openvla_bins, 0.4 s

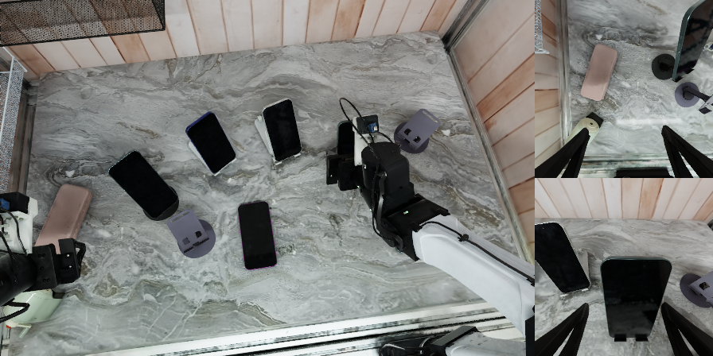R 177 -57 723, -13 -55 82, 99 -16 6, 93. L -370 130 590, -5 -9 99, 99 -12 4, 93. Camera 771, -1 -33 -94

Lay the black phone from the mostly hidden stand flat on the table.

128 125 132 127 129 129 255 128 128 128 128 128 128 255
